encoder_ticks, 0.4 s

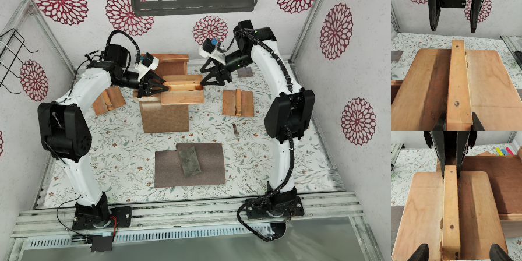R joints 10 118 123 -78 -58 -66, 397 -82 281, 2 86 -52, 100 -4 -4, 56. L joints -12 112 97 -46 69 55, 389 61 248, -3 -95 -32, -100 1 6, 19. Camera -186 -29 861, 53 -2 -85, -6 -100 -2
2166,3393,3449,1159,1389,1302,56,1913,3324,3149,1526,2830,2677,19

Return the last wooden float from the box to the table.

2167,3396,3456,1133,1356,1290,55,1914,3324,3152,1529,2836,2668,0
